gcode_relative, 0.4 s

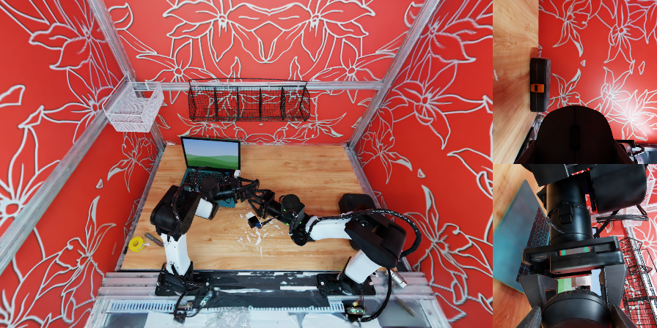R 284 48 170, 57 82 -9, 20 -3 98, 54. L 331 40 164, 18 -98 3, 7 5 100, 58. Camera -137 67 870, 65 0 -76, 0 -100 0

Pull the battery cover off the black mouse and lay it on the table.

T1 G91 G1 X-3.5 Y-4.4 Z-0.2 A0.0 B0.0 C0.0 S49.5
T2 G91 G1 X0.3 Y0.9 Z-1.6 A0.1 B0.5 C0.0 S17.0
